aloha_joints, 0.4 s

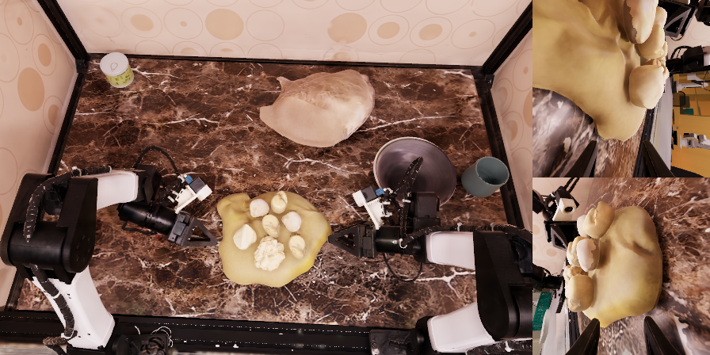R joints 4 94 22 4 -63 -5, 232 -156 40, 18 89 -42, 40 -45 -79, 42. L joints -8 116 54 -51 63 41, 230 128 43, -27 -86 -42, -40 -30 87, 41. Camera -2 8 866, 42 -1 -91, -1 -100 0
[-0.138, 2.020, 0.950, -0.893, 1.094, 0.724, 0.43, 0.078, 1.639, 0.391, 0.072, -1.100, -0.083, 0.44]

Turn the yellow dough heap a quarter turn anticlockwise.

[-0.142, 2.019, 0.953, -0.891, 1.096, 0.717, 0.45, 0.078, 1.629, 0.388, 0.076, -1.104, -0.082, 0.45]
